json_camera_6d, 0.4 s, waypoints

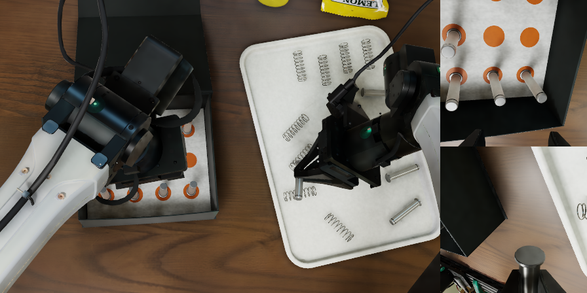R 117 36 795, -66 34 67, 75 39 53, 10. L -78 22 732, 15 20 97, 98 -18 -12, 36. Camera 872, 11 -24 -96
{"right": {"position": [0.117, 0.036, 0.795], "rotation": [0.083, -0.856, 0.511, 0.750, 0.391, 0.533], "gripper": 0.010}, "left": {"position": [-0.078, 0.022, 0.732], "rotation": [-0.148, -0.964, 0.222, 0.977, -0.177, -0.120], "gripper": 0.036}}

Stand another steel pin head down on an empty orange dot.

{"right": {"position": [0.061, 0.006, 0.766], "rotation": [0.374, -0.219, 0.901, 0.357, 0.931, 0.078], "gripper": 0.000}, "left": {"position": [-0.028, -0.003, 0.686], "rotation": [-0.190, -0.954, 0.234, 0.901, -0.264, -0.344], "gripper": 0.039}}
